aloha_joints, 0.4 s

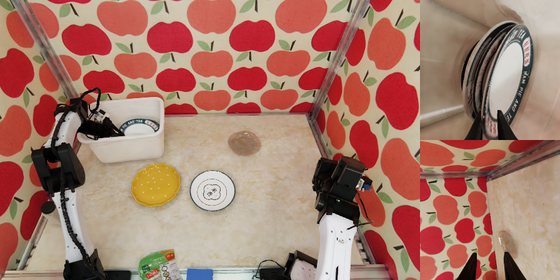R joints -28 48 39 -19 -12 84, 288 -413 220, 86 -22 -46, -45 11 -89, 32. L joints 15 140 131 -69 41 -11, 528 326 103, 31 -60 -74, 24 -70 67, 18. Camera -140 -54 858, 64 0 -76, -1 -100 -1
[0.255, 2.448, 2.280, -1.196, 0.724, -0.196, 0.19, -0.483, 0.835, 0.681, -0.336, -0.211, 1.464, 0.34]

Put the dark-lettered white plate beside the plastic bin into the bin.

[0.224, 2.428, 2.251, -1.137, 0.573, -0.190, 0.22, -0.483, 0.835, 0.681, -0.336, -0.211, 1.464, 0.35]
